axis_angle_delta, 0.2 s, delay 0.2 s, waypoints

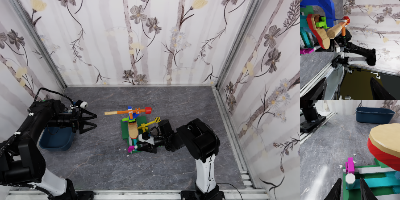R 249 -2 50, -11 94 -31, 99 13 3, 27. L 271 192 268, 11 -97 -23, 7 -22 97, 69. Camera -128 -65 903, 64 0 -77, 0 -100 0

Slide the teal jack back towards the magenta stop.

right position: -0.2 0.8 -0.8; rotation: -0.10 0.97 0.23 0.9; gripper: 2.8
left position: 0.0 0.0 0.1; rotation: 0.77 0.31 -0.56 0.5; gripper: 7.0
